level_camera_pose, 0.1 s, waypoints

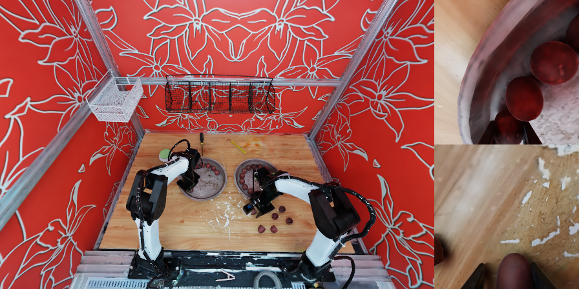R 185 845 317, -34 91 -24, -52 3 86, 42. L -134 833 434, -1 100 -1, 65 2 76, 28. Camera 861, 0 75 66, 100 -1 0
R546711329466591476448503586042 L466708358499600499565502576028

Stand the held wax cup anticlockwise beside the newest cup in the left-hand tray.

R545710331465591478448500586042 L467709359499600499565501576023
